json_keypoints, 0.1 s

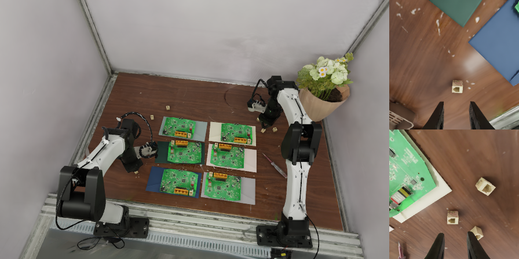R 475 -278 53, -2 -1 -100, 78 -62 -1, 28. L 228 293 57, 1 0 -100, -80 -60 -1, 33. Camera -149 36 959, 54 2 -84, 5 -100 2
{"right": {"points": [476.5, -276.8, 173.5, 455.9, -263.4, 53.6, 493.2, -293.0, 53.4]}, "left": {"points": [226.6, 292.4, 176.8, 206.9, 277.2, 56.5, 249.1, 308.6, 57.1]}}

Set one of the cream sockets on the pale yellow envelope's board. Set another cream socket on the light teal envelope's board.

{"right": {"points": [476.5, -276.8, 173.5, 455.8, -263.3, 53.6, 493.4, -293.1, 53.4]}, "left": {"points": [225.0, 292.8, 176.8, 203.4, 277.8, 56.9, 245.0, 308.8, 56.7]}}
